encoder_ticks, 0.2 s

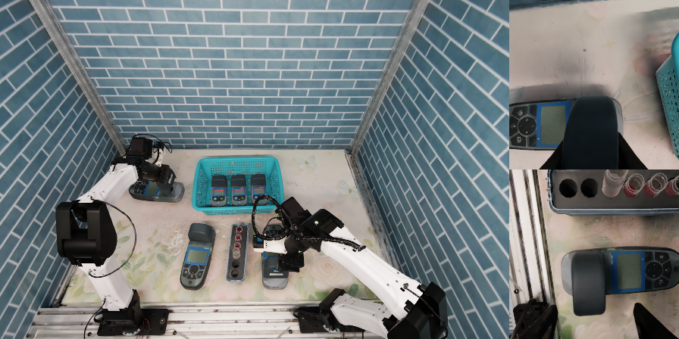R joints 37 65 56 -68 -13 -47, 146 -144 148, 4 32 -95, 100 -7 1, 71. L joints -1 107 87 -38 4 5, 477 286 136, 53 -7 -84, -12 -99 1, 41. Camera -131 -52 890, 64 -2 -76, -2 -100 1
2474,2783,2689,1272,1897,1511,71,2039,3267,3037,1620,2091,2105,41

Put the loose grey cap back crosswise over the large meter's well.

2480,2777,2680,1268,1884,1503,71,2031,3289,2992,1667,2075,2090,30
